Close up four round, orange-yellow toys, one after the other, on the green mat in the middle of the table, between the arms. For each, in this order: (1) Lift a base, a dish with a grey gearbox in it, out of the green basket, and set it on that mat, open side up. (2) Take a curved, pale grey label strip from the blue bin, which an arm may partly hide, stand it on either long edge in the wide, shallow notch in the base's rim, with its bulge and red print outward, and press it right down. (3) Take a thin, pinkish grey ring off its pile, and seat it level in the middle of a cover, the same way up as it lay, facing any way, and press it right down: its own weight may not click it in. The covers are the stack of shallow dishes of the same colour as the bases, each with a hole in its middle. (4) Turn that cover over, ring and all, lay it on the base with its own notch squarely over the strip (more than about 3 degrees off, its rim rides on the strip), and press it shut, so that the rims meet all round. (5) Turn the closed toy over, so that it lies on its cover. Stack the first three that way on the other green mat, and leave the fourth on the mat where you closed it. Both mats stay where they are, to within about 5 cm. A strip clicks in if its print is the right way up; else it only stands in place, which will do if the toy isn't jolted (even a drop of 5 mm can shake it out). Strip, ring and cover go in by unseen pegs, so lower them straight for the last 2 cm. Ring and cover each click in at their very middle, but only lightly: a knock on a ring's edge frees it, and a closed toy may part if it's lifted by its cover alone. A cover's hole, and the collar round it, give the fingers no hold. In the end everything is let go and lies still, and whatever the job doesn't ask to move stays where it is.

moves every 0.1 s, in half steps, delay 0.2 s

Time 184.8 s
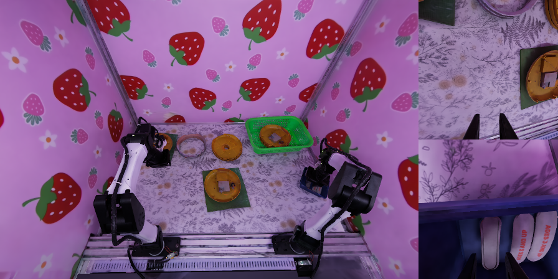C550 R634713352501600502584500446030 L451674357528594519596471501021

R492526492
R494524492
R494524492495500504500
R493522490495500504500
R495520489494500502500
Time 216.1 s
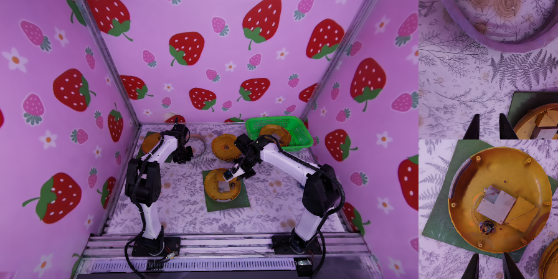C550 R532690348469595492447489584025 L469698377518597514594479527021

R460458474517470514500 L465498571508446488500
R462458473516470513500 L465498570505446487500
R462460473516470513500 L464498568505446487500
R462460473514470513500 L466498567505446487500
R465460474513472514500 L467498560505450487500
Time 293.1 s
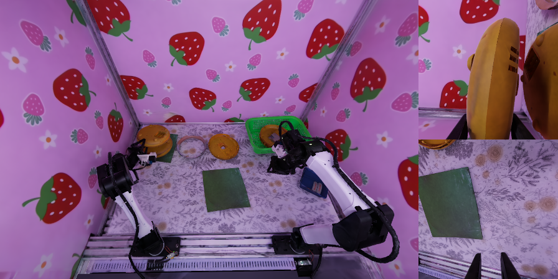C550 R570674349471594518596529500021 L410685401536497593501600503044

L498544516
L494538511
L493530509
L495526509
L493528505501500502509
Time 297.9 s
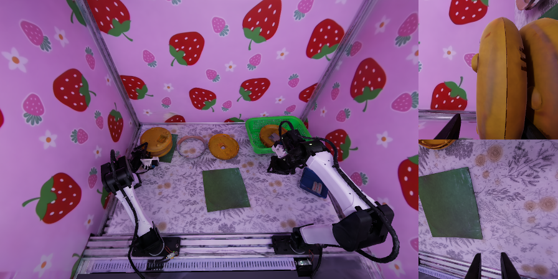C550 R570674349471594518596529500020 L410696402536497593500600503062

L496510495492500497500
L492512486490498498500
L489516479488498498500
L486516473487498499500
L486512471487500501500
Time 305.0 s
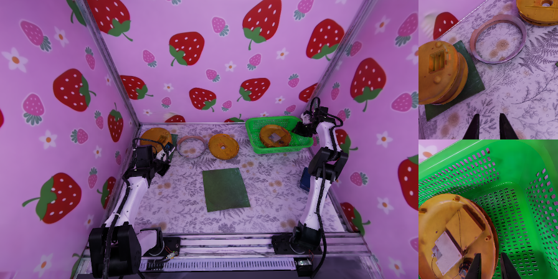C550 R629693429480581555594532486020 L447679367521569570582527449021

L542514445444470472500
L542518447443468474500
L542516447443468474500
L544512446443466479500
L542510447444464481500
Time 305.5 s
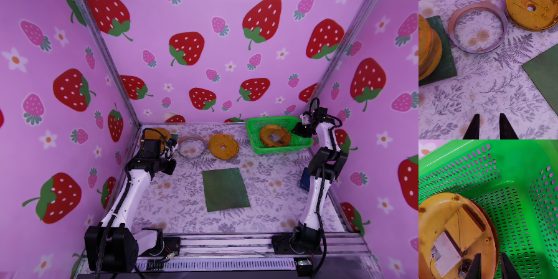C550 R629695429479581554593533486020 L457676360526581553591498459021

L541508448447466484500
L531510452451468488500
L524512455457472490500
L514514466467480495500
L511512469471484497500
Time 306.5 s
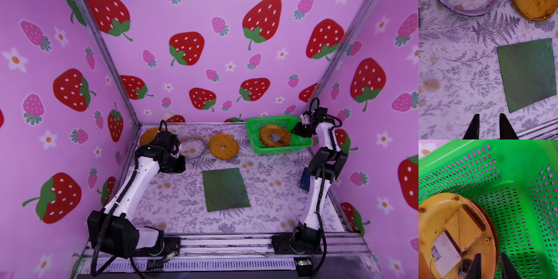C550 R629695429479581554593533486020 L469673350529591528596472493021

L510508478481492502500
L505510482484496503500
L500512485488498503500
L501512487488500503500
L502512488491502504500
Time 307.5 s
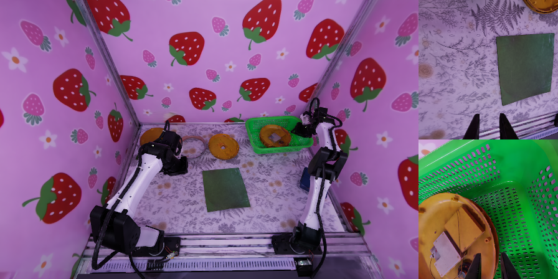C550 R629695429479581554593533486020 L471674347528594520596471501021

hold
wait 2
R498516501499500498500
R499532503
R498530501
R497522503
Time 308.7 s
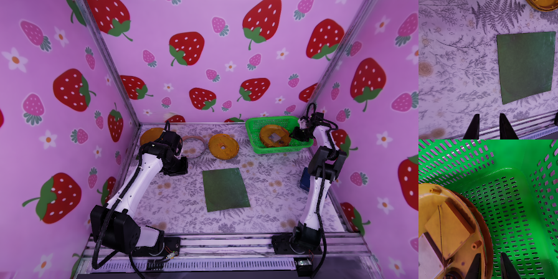C550 R629704429479583552593533485020 L471674347528594519596471501021

R496488506505500496500
R496476506505500496500
R495474504505500496500
R488474503505500502492
R482472503506500508492
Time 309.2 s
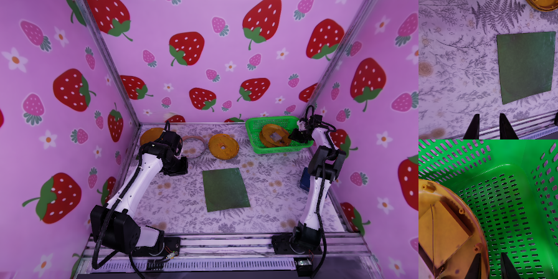C550 R629707429479582553593533486020 L471674347528594519596471501021

R477472501506498515495
R478474499506500513500
R480472498505498511500
R484470498503498507500
R486470497502498506500
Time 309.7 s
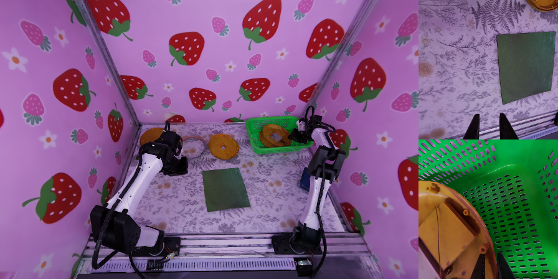C550 R628708430476580554592537486013 L471674347528594519596471501021

R488470497
R488470497
R490470498
R492472497
R493476499
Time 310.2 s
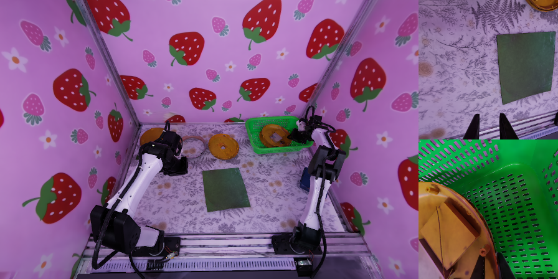C550 R627707430474580554591539486013 L471674347528594519596471501021

R494478502
R497490503
R499498503
R500500504
R500500504
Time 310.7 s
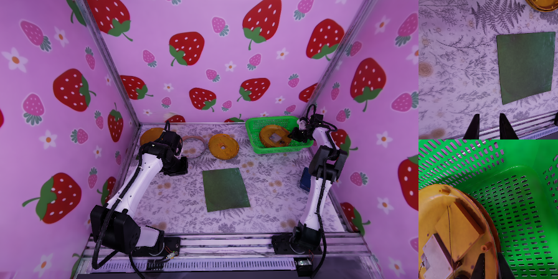C550 R626704429473579555591540487013 L471674347528594520596471501021

R500500504
R500500504
R500500504
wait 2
R501504502
R500506500
R500506500
R500506500500500500487
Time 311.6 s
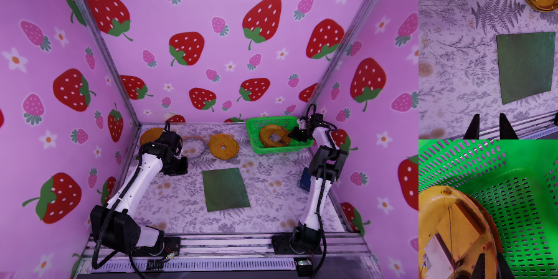C550 R626703429473579555591540487013 L471674347528594520596471501021

R500506500500500500487
R501506502
R503506501
R503506501
R503504501
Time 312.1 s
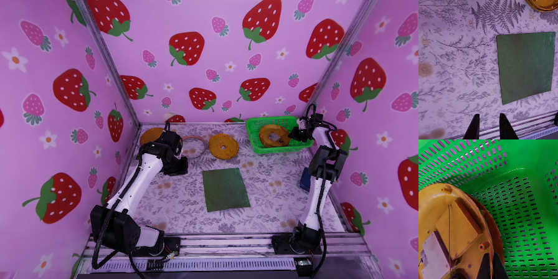C550 R626703429473579555591540487004 L471674347528594520596471501021

R503504501
R503504501
R502506499
R502506499
R502506499
R501504497
R501504497
R501504497
R501504497
R501504497
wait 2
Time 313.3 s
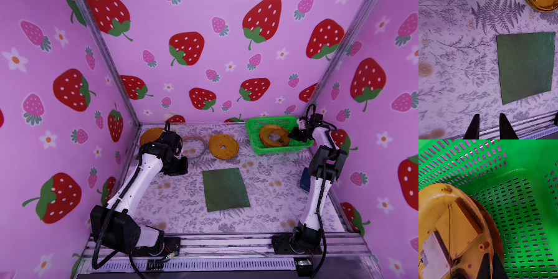C550 R626704430473579555591540487004 L471674347528594520596471501021

hold
R500478496
R500456489
R501426487504500498497
R497398484506500499497
R498366486512500497497
R500338489518498497497
R499354494520498496497
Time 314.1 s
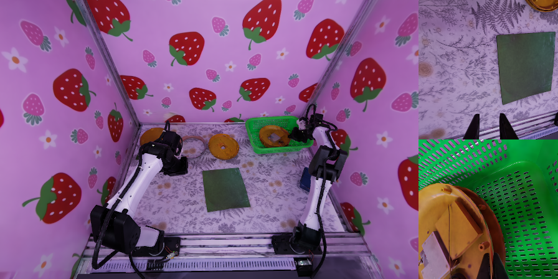C550 R625702428472580553590541486004 L471674347528594520596471501021

R499388494516498497497
R496428491508498499497
R497452493
R496456495
R497458497506498499497
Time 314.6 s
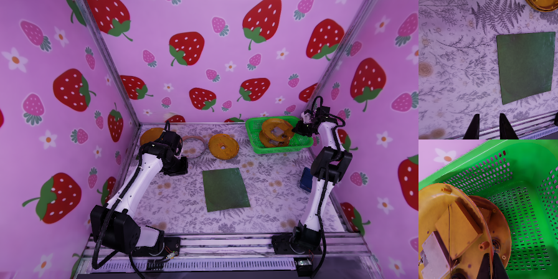C550 R625688427474578557591540488004 L471674347528594520596471501021

R497464499506498499497
R497470499506498499497
R497470499506498499497
R500472500506500499497
R500482500
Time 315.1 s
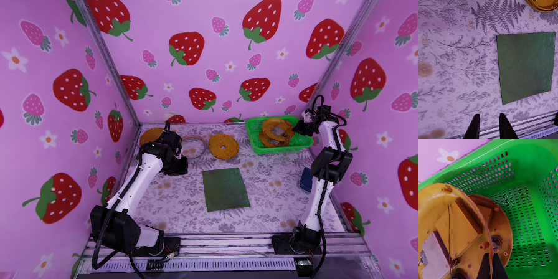C550 R625686427473577557591540489004 L471674347528594520596471501021

R501494502
R501504502
R501510502
R501510502
R501510502
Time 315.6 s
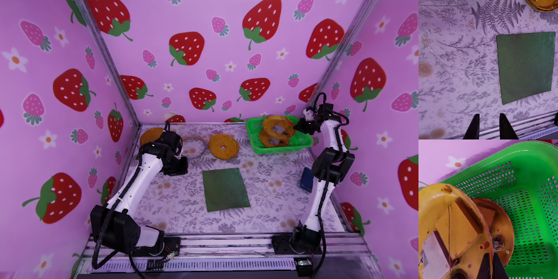C550 R625681427473576559591540490004 L471674347528594520596471501021

R501510502
R501510502
R501510502
R500510500
R500510500
R500510500
R500508500
R500508500
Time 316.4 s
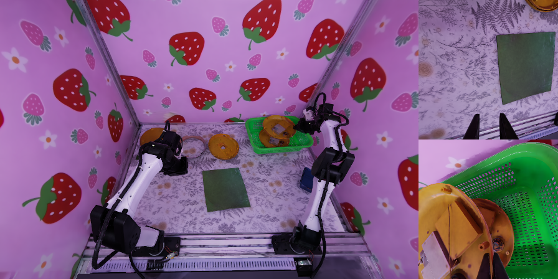C550 R625682427473576560591540490004 L471674347528594520596471501021

R474496490498494505497
R448482481499488507497
R434470474499484509497
R419446468504480509497
R408426463507476510497
R409428461507474510497
R407440457504472509497
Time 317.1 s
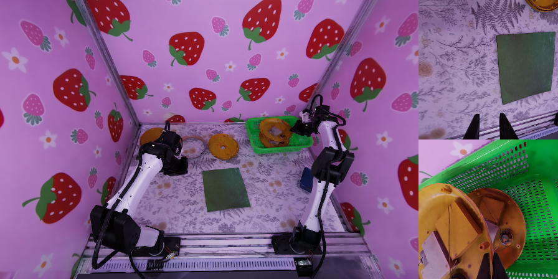C550 R618683423467576556590544493004 L471674347528594520596471501021

R407458451501472506497
R407470446498472505497
R405476445496468502497
R406476444498466501497
R408480444499466498497
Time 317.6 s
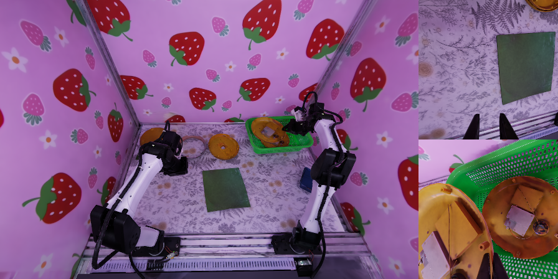C550 R602675417457574551588547507004 L471674347528594520596471501021

R409490439498464496497
R409496439498464496497
R414500441498464496497
R416506441498462496497
R418510442498462496497
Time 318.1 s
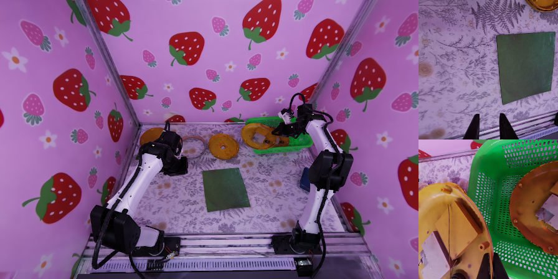C550 R585675408449576541586545523004 L471674347528594520596471501021

R420512441498462496497
R421516438499462498497
R420516436497462499497
R421516438500462500497
R420516441502462504497
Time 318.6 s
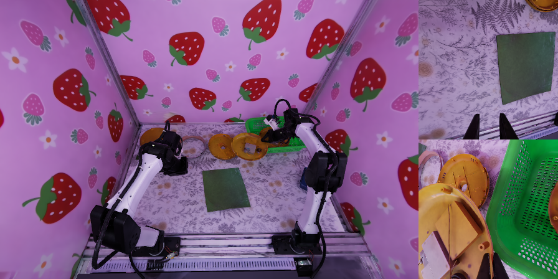C550 R570681399444578528581543540004 L471674347528594520596471501021

R420520441502462504497
R421520443502462506497
R444506461502472506497
R446508460503472507497
R442512457503470507497
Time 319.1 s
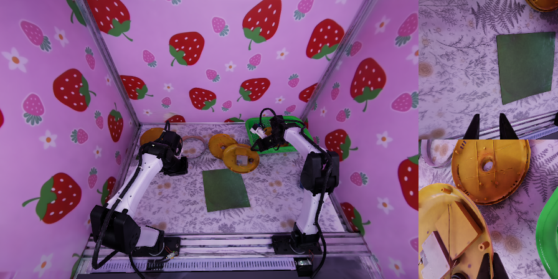C550 R556688390440579514571544556004 L471674347528594520596471501021

R431526447501464506497
R441516454501470506497
R439520454501470506497
R443530453499470507497
R435542445498466505497
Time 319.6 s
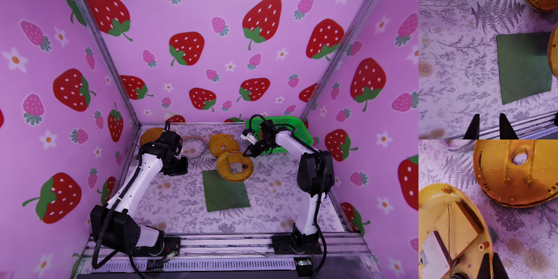C550 R545692383437578506560543568004 L471674347528594520596471501021

R448534455498472505497
R447544453495472504497
R452552455494472502497
R454556454493474503497
R461562456492476501497
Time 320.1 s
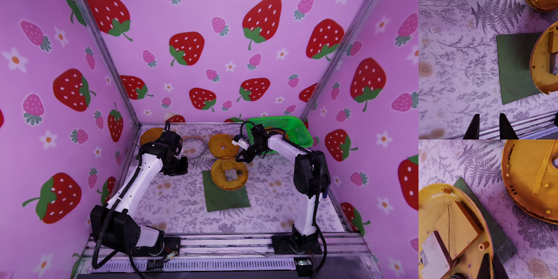C550 R536696377436577499547541578004 L471674347528594520596471501021

R473558462492482501497
R484546472492486501497
R490542476490490502497
R490540476490492502497
R491540473490492502497
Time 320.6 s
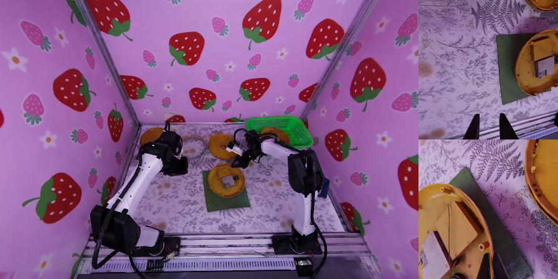C550 R530704373436577493539540583004 L471674347528594520596471501021

R490538472489492500497
R489532470487490501497
R489530470488490503497
R490528467487490501497
R489528465487490501497
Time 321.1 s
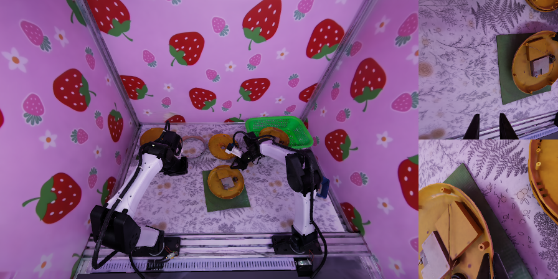C550 R530708373436577493538539584004 L471674347528594520596471501021

R489526465487490501497
R489528465487492501497
R493526468487492501497
R494524470487494499497
R495520474487494499519
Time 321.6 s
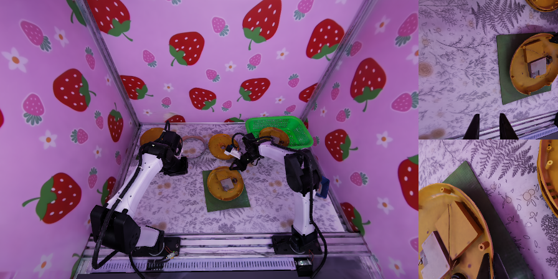C550 R528709372436576492536539585004 L471674347528594520596471501021

R495520474487494499519
R495520474487494499515
R498522475488494497500
R501522478489496496500
R504516483492496497500
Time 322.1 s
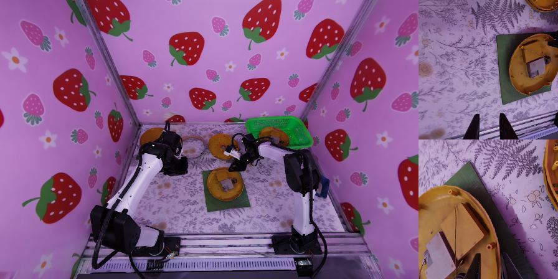C550 R527709371435575490534541585021 L471674347528594520596471501021

R505506491
R504504494
R503502497
hold
hold
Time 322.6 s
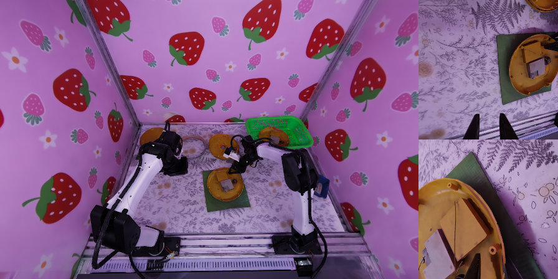C550 R527712368436576486533543584022 L471674347528594520596471501021

hold
hold
hold
hold
hold
hold
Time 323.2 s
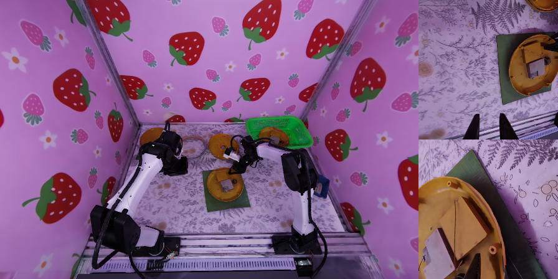C550 R528712368436576485533544584022 L471674347528594520596471501021

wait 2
R511484504
R523472508
R538462508499506498518
R551454506498510496518
R568450501493520490510
R577442497490528487500
R562450497494524487500
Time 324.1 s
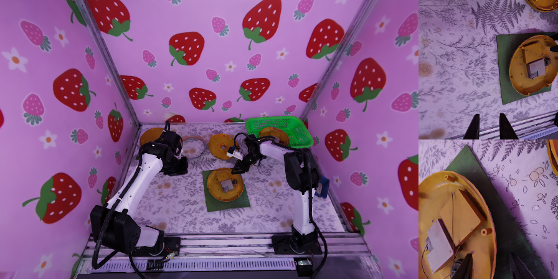C550 R533710369437576484536547580039 L471674347528594520596471501021

R570462490490528482500
R577474482487530480500
R572482480487528480500
R580480479488530477500
R587480480487534475500
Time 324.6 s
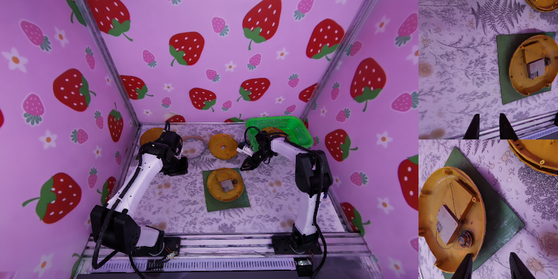C550 R545703369439578489551550570039 L471674347528594520596471501021

R582482478488530477500
R588482477490532476500
R591486474489532474500
R588488471489530474500
R593488473491532473500
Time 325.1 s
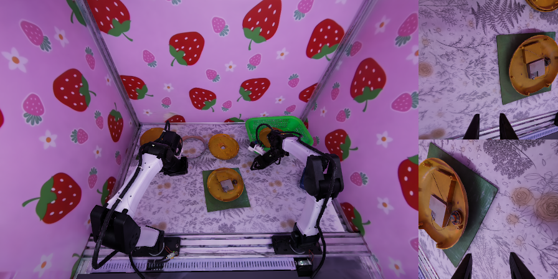C550 R560700368445583493568549555039 L471674347528594520596471501021

R595490472491534473500
R588492471491530473500
R590492472491532473500
R594492470490534472500
R583494471492532475500
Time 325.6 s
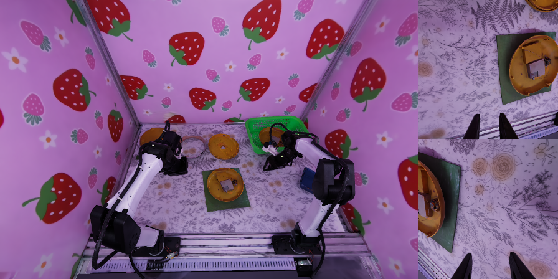C550 R575698365453588497581544538039 L471674347528594520596471501021

R589492468491534473500
R591494468491536473500
R577494471492532477500
R582494469492536475500
R587494469492538475500
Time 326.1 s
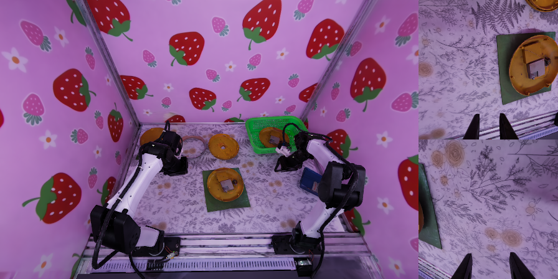C550 R591697362464593501592536516039 L471674347528594520596471501021

R572494471492532477500
R579496470492534477500
R584496468492538475500
R572494471492532477500
R580494468492536477500
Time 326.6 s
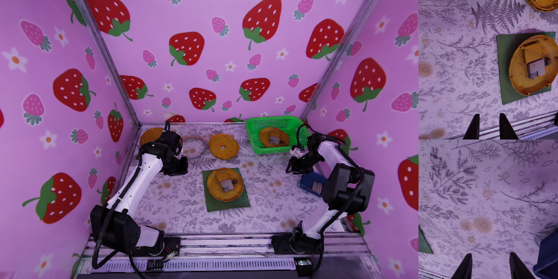C550 R604697360472596504596528496039 L471674347528594520596471501021

R584492468492536475500
R577492471492532477500
R584490473493534475500
R587488475493534475500
R588488477493534475500
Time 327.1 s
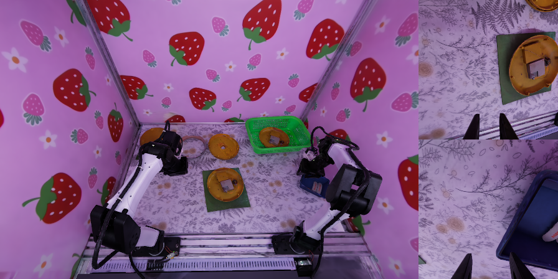C550 R619697356481598503594519472039 L471674347528594520596471501021

R567490484495524478500
R556496483494520481500
R551500482493516483500
R554500483493516483500
R552498484493516483500
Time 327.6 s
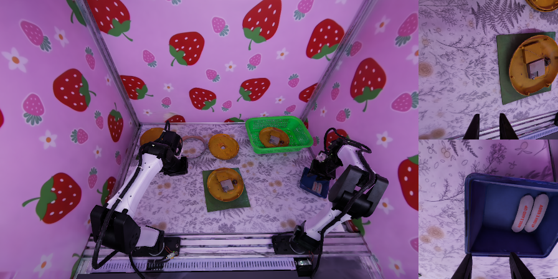C550 R630696353490599504590511458039 L471674347528594520596471501021

R546498485493514483500
R538498486496512485500
R536498487494512487500
R536498487494512487500
R536498489496512486500
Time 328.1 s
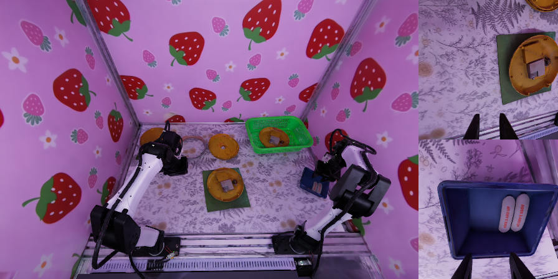C550 R636696352493600502587507452039 L471674347528594520596471501021

R535498489496510486500
R528498490496508486500
R524498494497506488500
R520498496497504488500
R518498497497504488500
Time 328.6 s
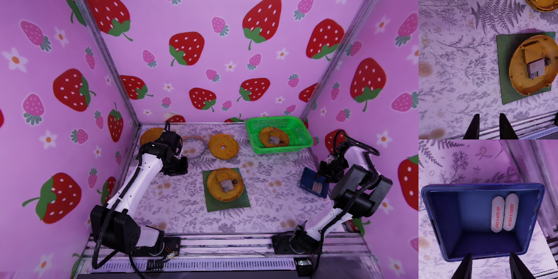C550 R639696350495600501585505448039 L471674347528594520596471501021

R518498497497504488500
R519496498497504488500
R517496499498504490500
R513496501499502494500
R509498501
R503500503
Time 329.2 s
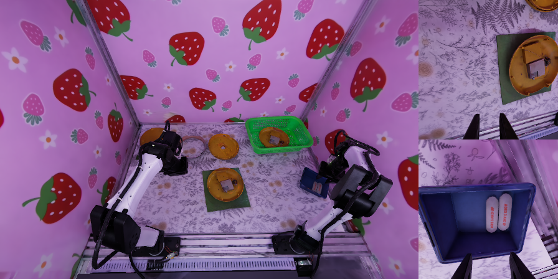C550 R641696349498600500584501446039 L471674347528594520596471501021

hold
hold
hold
hold
R502518495493502488489
R505534491485502476489
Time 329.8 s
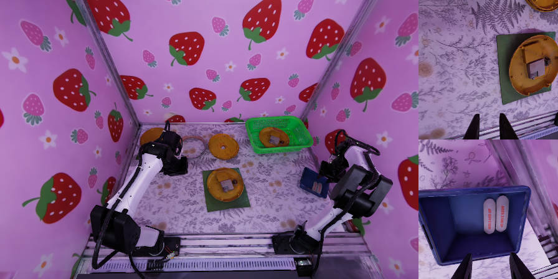C550 R642696350500600500584500446039 L471674347528594520596471501021

R509550485483502475494
R506560484483502477500
R512558486488502483500
R512552488493502490500
R508544492497502493500
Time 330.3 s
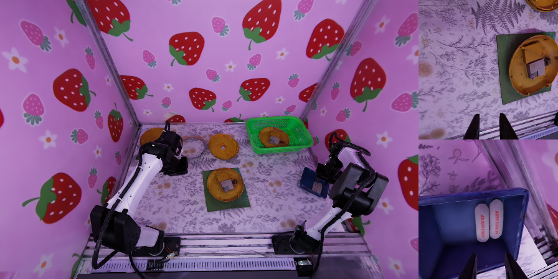C550 R643701349510599494583488446029 L471674347528594520596471501021

R504530494
R501528491
R501526491
R499530487
R496528486
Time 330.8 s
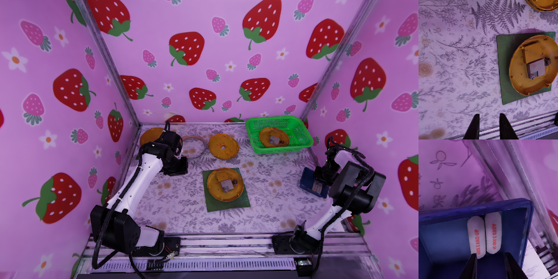C550 R645708349515599493582484445029 L471674347528594520596471501021

R496526486
R496526486
R496526486
R496522485494498502500
R496518485494498502500
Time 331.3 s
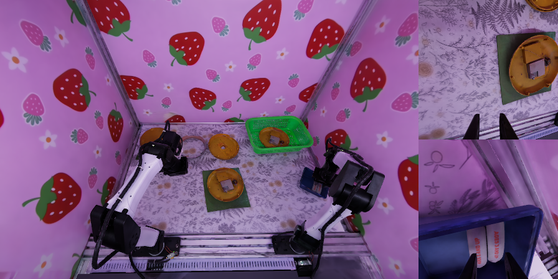C550 R645711349515599493582483445029 L471674347528594520596471501021

R496514485
R494512485
R493512483494498502500
R493512483494498502500
R494510485
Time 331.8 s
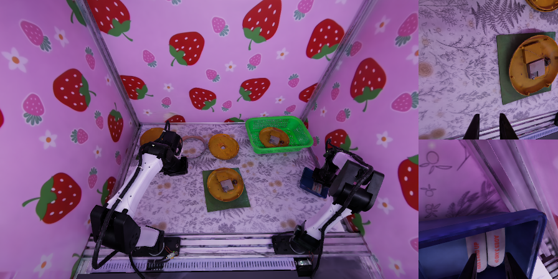C550 R645712349515599493582483445029 L471674347528594520596471501021

R497504493
R498502494
R498502494
R498502494
R498502494
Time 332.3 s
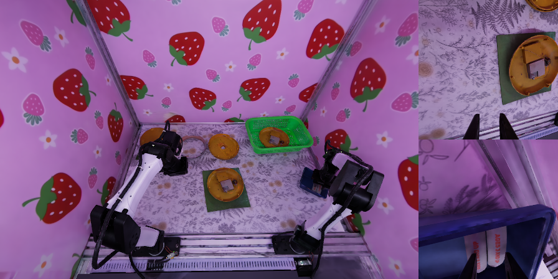C550 R645713348515599492582483445029 L471674347528594520596471501021

R498502494
R498502494
R498502494
R498502494
R498502494
R498502494
R498502494498500501525
R496502495498500501525
R491504499499500503514
R494506501
R493506499
